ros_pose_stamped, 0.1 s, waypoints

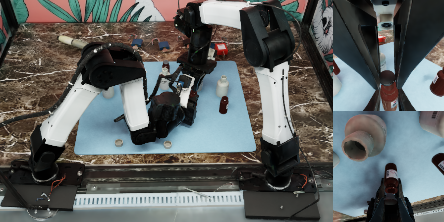R 281 -86 85, -18 8 -98, -50 -87 1, 17. L 274 -85 45, 86 -49 -16, -50 -87 -1, 25. Camera -576 -33 862, 69 2 -72, 3 -100 0
right_pose: {position: {x: 0.2807, y: -0.0861, z: 0.0853}, orientation: {x: -0.962, y: 0.256, z: 0.096, w: 0.018}}
right_gripper: {position: 0.0173}
left_pose: {position: {x: 0.2738, y: -0.0848, z: 0.0447}, orientation: {x: 0.736, y: -0.200, z: 0.626, w: 0.162}}
left_gripper: {position: 0.0248}

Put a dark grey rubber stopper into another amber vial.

right_pose: {position: {x: 0.2794, y: -0.0883, z: 0.0857}, orientation: {x: -0.960, y: 0.260, z: 0.099, w: 0.020}}
right_gripper: {position: 0.0000}
left_pose: {position: {x: 0.2733, y: -0.0848, z: 0.0447}, orientation: {x: 0.738, y: -0.198, z: 0.626, w: 0.160}}
left_gripper: {position: 0.0000}
